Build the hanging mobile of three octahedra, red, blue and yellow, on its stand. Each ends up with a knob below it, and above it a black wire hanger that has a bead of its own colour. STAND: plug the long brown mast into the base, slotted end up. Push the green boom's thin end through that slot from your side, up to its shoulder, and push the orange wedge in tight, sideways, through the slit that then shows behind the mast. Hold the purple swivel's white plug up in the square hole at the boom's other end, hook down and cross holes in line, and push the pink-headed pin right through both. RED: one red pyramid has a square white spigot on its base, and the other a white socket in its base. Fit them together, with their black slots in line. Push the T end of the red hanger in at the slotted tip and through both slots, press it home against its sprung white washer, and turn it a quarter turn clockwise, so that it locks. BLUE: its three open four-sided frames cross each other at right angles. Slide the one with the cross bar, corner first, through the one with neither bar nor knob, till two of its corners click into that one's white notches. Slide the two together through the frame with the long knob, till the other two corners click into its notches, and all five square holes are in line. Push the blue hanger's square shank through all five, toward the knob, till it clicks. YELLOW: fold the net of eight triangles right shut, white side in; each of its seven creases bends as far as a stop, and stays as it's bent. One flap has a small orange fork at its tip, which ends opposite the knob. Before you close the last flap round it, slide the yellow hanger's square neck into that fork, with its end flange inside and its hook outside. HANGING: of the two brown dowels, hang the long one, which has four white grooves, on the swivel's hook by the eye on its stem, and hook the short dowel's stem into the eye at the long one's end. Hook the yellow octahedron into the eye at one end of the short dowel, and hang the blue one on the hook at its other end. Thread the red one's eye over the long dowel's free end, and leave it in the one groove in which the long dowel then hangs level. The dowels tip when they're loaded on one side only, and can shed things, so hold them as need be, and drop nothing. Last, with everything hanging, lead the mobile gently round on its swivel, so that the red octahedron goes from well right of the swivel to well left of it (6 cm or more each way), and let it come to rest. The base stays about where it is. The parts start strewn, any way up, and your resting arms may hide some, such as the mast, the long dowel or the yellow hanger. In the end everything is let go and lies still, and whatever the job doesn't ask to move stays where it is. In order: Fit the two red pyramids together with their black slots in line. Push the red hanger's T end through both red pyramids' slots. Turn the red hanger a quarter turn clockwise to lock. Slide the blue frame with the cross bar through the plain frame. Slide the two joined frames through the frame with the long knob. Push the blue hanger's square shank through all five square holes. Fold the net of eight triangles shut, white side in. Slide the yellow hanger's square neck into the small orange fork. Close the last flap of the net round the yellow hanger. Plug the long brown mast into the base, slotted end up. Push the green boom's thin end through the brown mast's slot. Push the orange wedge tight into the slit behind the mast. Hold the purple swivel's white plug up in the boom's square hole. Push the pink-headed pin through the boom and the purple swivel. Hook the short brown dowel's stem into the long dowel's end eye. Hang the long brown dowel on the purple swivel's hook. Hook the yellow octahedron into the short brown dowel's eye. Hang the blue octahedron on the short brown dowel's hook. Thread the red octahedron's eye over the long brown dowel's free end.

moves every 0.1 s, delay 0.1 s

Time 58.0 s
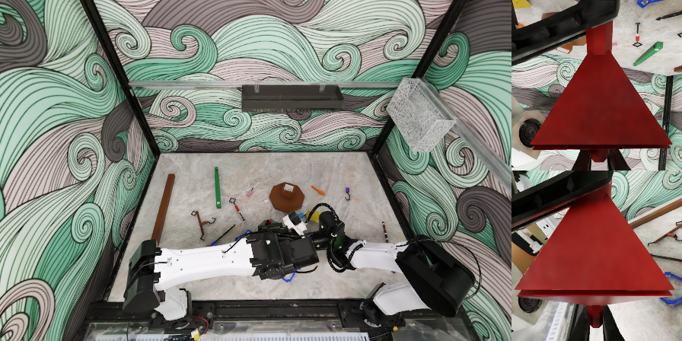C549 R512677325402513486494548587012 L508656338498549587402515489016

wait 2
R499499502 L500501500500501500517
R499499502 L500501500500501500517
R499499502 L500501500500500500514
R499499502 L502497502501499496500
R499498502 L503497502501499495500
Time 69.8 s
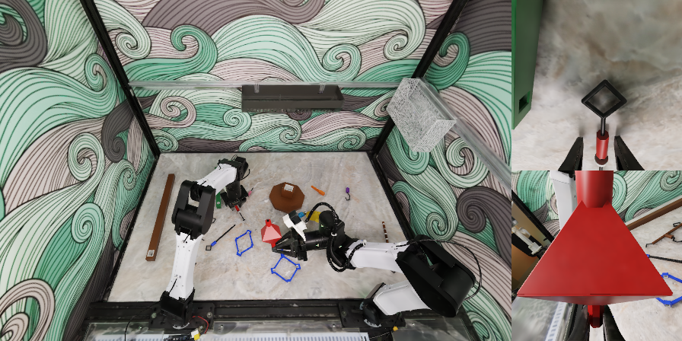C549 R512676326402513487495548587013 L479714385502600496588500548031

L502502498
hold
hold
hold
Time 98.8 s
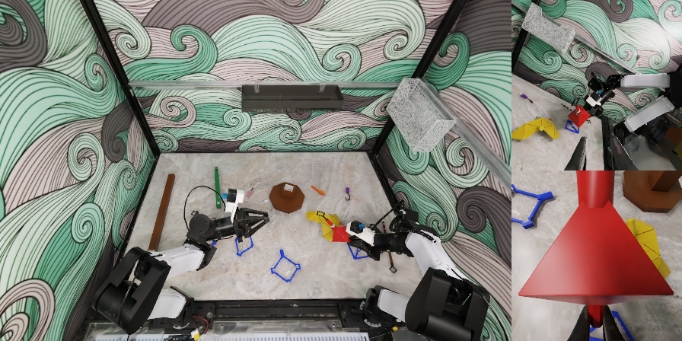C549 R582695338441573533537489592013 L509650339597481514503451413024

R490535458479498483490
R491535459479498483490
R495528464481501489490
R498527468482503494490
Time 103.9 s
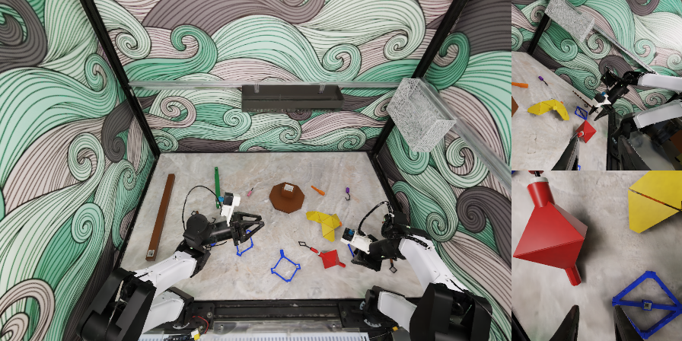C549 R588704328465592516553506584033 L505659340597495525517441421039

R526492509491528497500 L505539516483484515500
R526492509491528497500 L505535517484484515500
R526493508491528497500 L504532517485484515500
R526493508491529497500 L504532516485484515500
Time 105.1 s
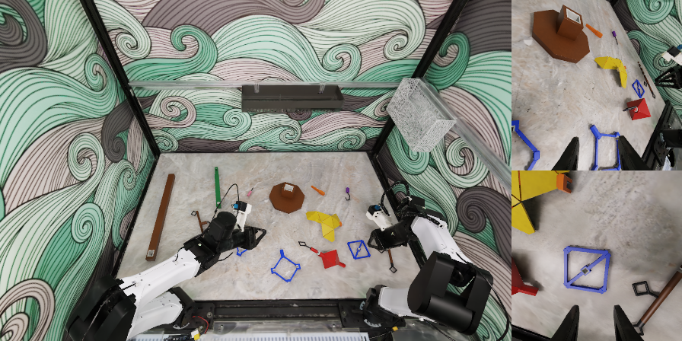C549 R606699338482597515597515521033 L504684343573551546568442456039

R506501494491529495500 L471525486498496527500
R504502493491529495500 L470523487499496527500
R504502492491530495500 L470522486499497527500
R504503492491530495500 L469521486500496527500
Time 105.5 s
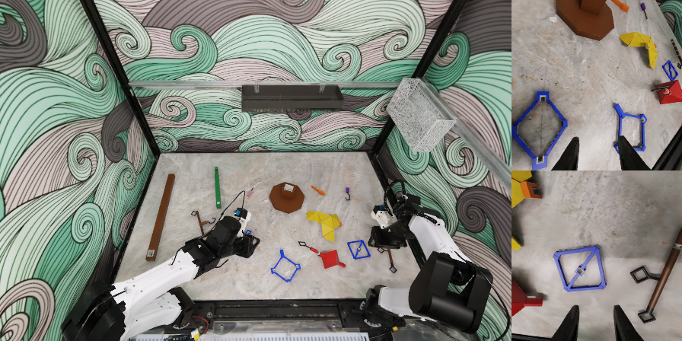C549 R606699337488599511599513495033 L497691338558568545581459458039

R504504491491530495500 L468521487500496526500
R504504491492528495500 L469519488500496524500
R505504492493523496500 L473514493500496519500
R504503492493520496500 L477511494501496517500
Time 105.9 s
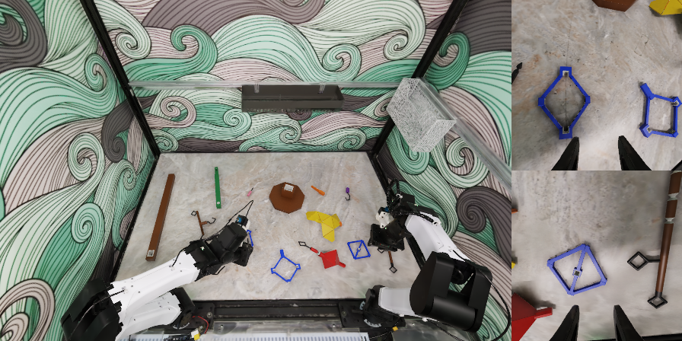C549 R606700336493599507595509470033 L491697334540580544589478460039

R504504492494517496500 L479509495501496516500
R503503493494515496500 L481509494500497515500
R504502494495513496500 L482508496500496513500
R504502494495511497500 L483507497500496511500
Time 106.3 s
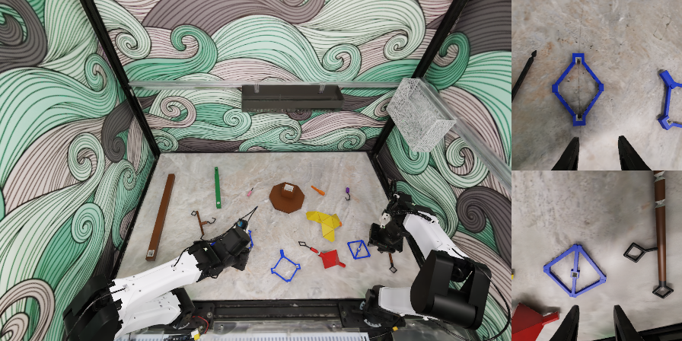C549 R606701335495600504589507455033 L487699332530585544591489460039

R504501494496511497500 L484507496501496510500
R503501495496511496500 L485507496501496510500
R503501495496510496500 L485507496500496510500
R504501496496507496500 L487506498500496508500
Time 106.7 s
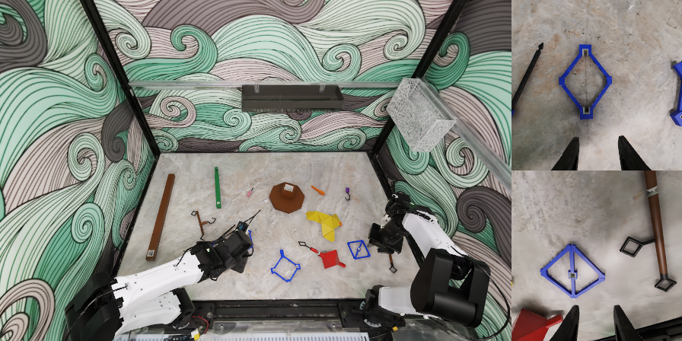C549 R606701335495600501585505447033 L485701330523586545592496460039

R505500496497505497500 L488503500501496506500
R505499496498503497500 L491501500501497504500
R504498497498503497500 L492500500501497504500
R505498497498502497500 L492500500501498503500
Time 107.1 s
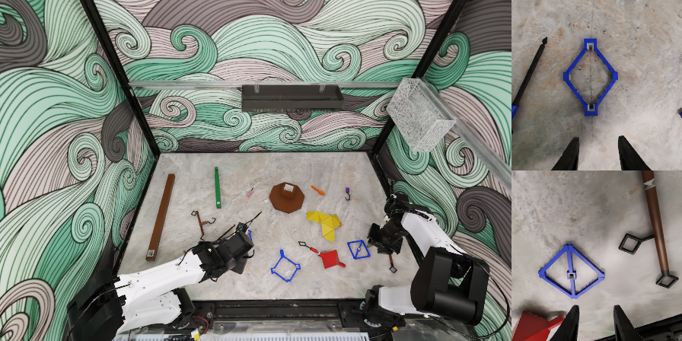C549 R606702334495600500583503444033 L484702330520587544592499461039

R504498498499502497500 L493500500501498503500
R503498500 L494500500501498503500
R502498501 L495500500
R501498501 L497500500
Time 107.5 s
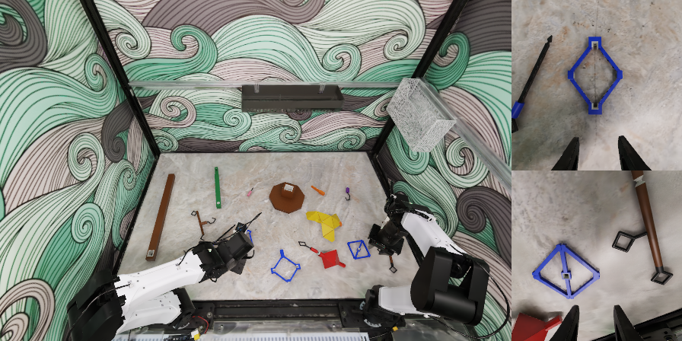C549 R607702333498600498582501442033 L482702330517588545593501462039

hold
hold
hold
hold
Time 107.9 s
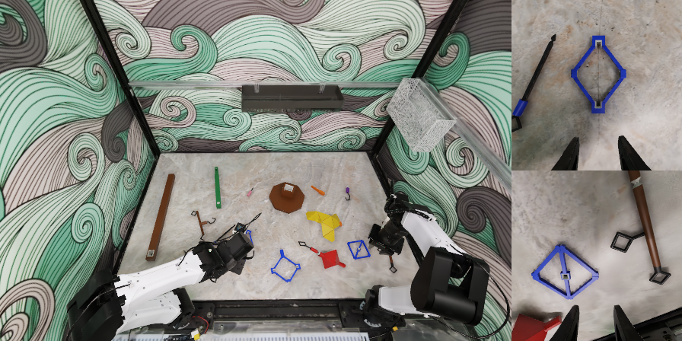C549 R607702333498600498582500442033 L481702330516588546593503463039

R499510501 L502510505
R498520500 L503518508500501499500
R498525499501501500500 L503523510
R498528498 L502526508
R499525500 L504522507499503498500
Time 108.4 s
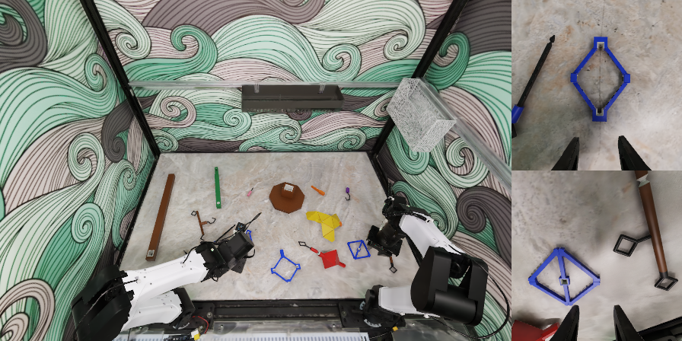C549 R606705333499600499582500442033 L482706332515587546593503464039

R499522501 L506519506499503497500
R499520500 L506517505499503497500
R499518499 L505516503499503498500
R499515498 L504513501499503498500
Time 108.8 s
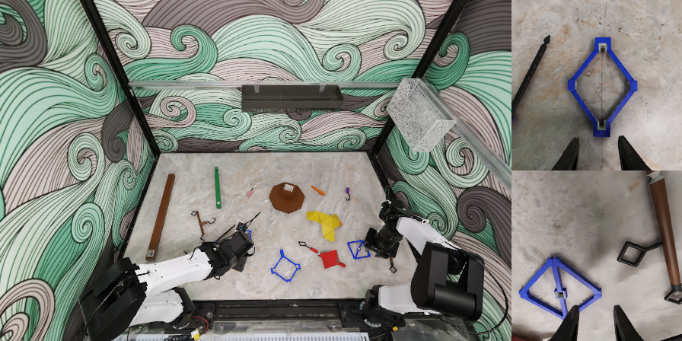C549 R606710334499600500581501442033 L483710335516587547593503464039

R498515498 L503513500498503499500
R498515497 L502514500498503499500
R498517496 L502516501498502500500
R499515495 L501514500498502499500
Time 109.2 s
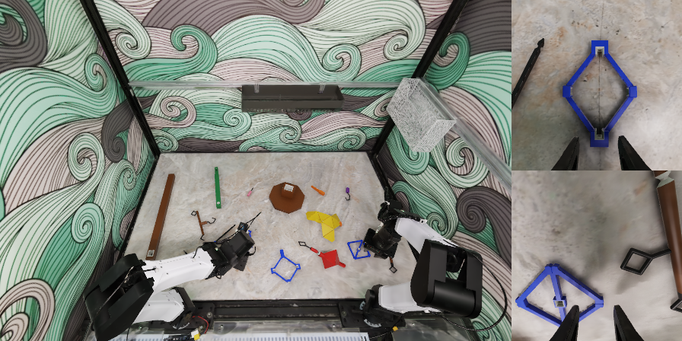C549 R606712334499600501581501442033 L484712336516587547593502463039

R499512496 L501511498498502499500
R499510496 L500509497498502499500
R498509495 L499509496498502500500
R498509494 L499509496497502500500
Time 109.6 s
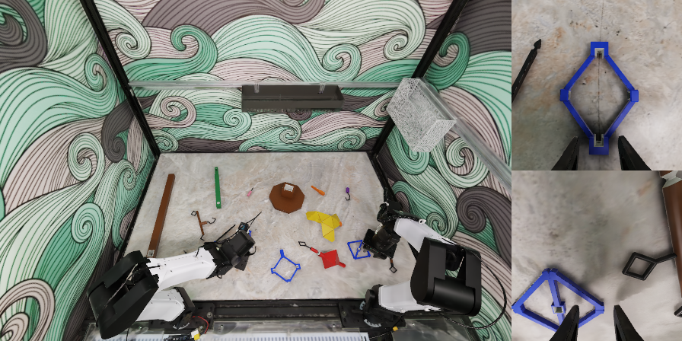C549 R607713335499600501581501442033 L484713337517586547593502463039

R498509494 L498509496497502500500
R498507494 L498508496497502500500
R499504498 L499505498
R500502499 L500503498
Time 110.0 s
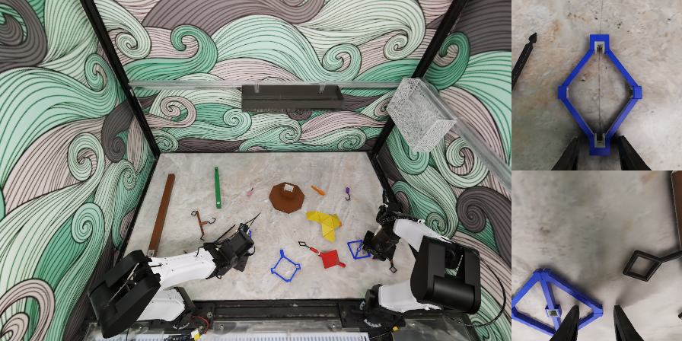C549 R606715333499600499581501442033 L484714336518587546593501462039

R500502499 L499502498
R500502499 L499502498
R500502499 L498502498
R500502499 L498502498
R500502499 L498502498
R500502499 L499502498
R500502499 L498502498
R500502499 L498502498
R500502499 L499502498
R500502499500500500467 L499501498499500501461
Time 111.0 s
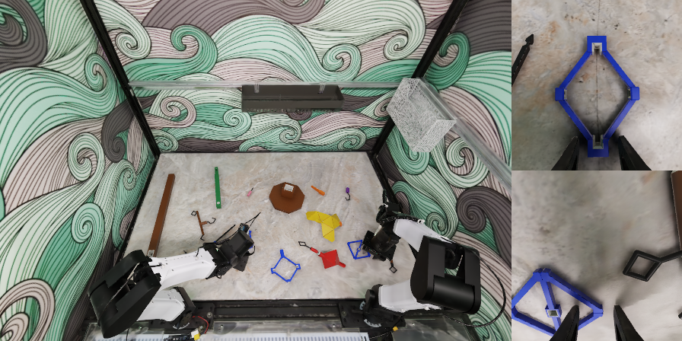C549 R606715333499600499581501442033 L484714336519587546592500462039

R499501499500500500467 L499500498499500501461
R499498498499500500487 L497500498500500501481
R499498497499500500490 L497500499500500501483
R499498497499500500490 L497500499500500501483
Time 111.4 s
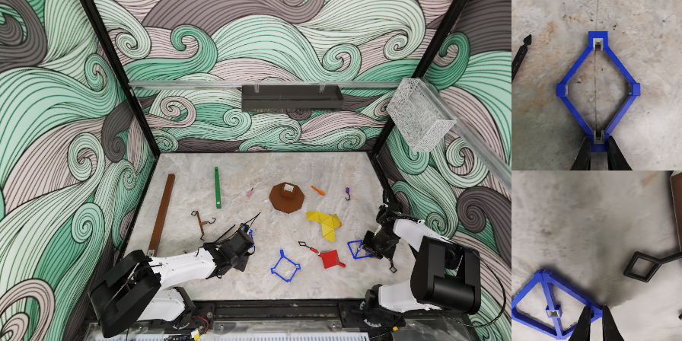C549 R606715334499600500581501441012 L485714336519587545592500461017

R499498497499500500490 L497500498500500501483
R499498497 L497500498
R499498498 L497500499
R499498498 L497500499
R499498498 L497500499
R499498498 L498500499
R500498498
hold
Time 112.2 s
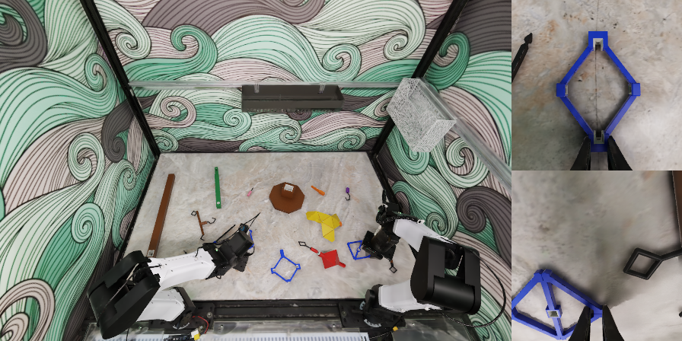C549 R606715333499600499581500441011 L484714336519587545592500461017

hold
hold
R501499502
R501499502
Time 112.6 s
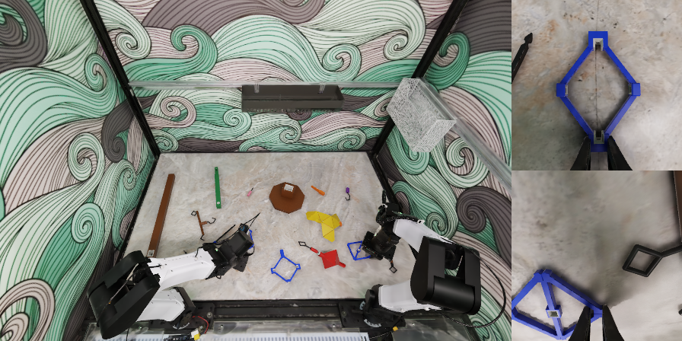C549 R606715332498600498581500441011 L484714336519587545592500461017

R501499503
R501499503
R501499502
R501499502
R500499501 L500489500
R500498500 L500477500
R500499500 L507464502499500497490
L517453507500500492490
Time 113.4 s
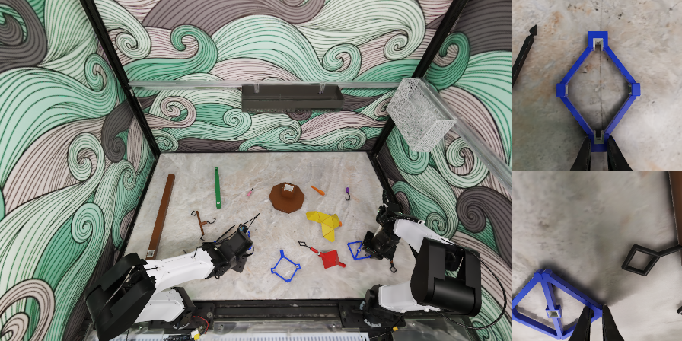C549 R606714333499600499581500441011 L482713334516589542592502461017

R499489499 L535447512499500483490
R499478499 L547448512496501476490
R492465501500499503490 L555451512493501472490
R486459503502499505490 L559451512491501470490
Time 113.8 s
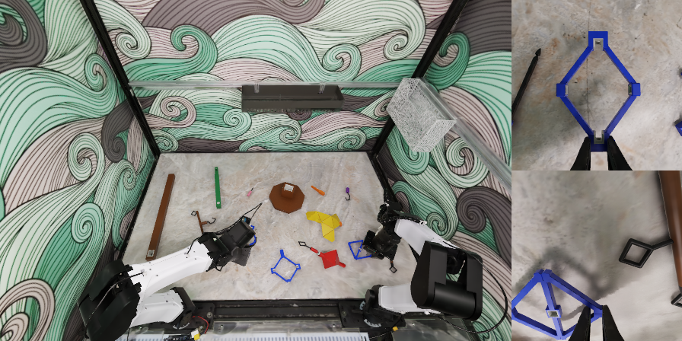C549 R606710333499600500581501442011 L488701335523589539592493461017

R466460502504497512490 L563450512490502468490
R450462501506496518490 L564447512491502467490
R438464503508496523490 L565444512491502466490
R434463506509496526490 L566442512492502466490
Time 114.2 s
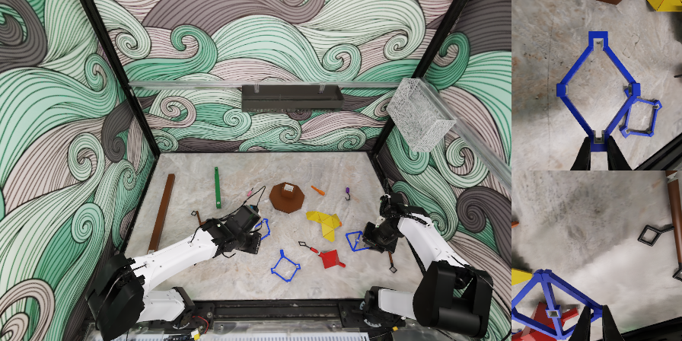C549 R598698335492599507583511446011 L501691337542586528588469464017

R437470507509497525490 L563443512493502467490
R441477508509498524490 L560444513494502468490
R450483508507499521490 L554446513496502470490
R452489511508499521490 L548449513498502472490
